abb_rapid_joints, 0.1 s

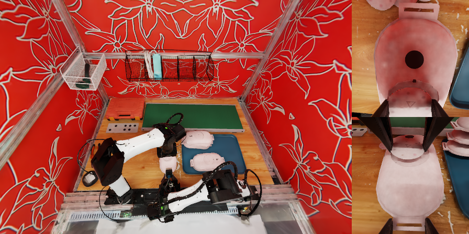R joints 101 126 81 -59 64 106, 86 75 59, 90 7 -43, 7 -100 -1, 37. L joints -52 93 70 -66 -4 -57, 190 85 98, 7 2 -100, 10 -100 -1, 49. Camera -150 61 856, 63 -4 -78, -3 -100 2
T_ROB_R: MoveAbsJ [100.6,125.6,81.1,-59.1,64.3,106.0], vmax, fine, tool0;
T_ROB_R: g_MoveTo 36.6;
T_ROB_L: MoveAbsJ [-51.6,92.8,69.8,-65.5,-4.1,-56.8], vmax, fine, tool0;
T_ROB_L: g_MoveTo 48.9;

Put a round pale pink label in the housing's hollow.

T_ROB_R: g_MoveTo 24.0;
T_ROB_L: g_MoveTo 61.5;
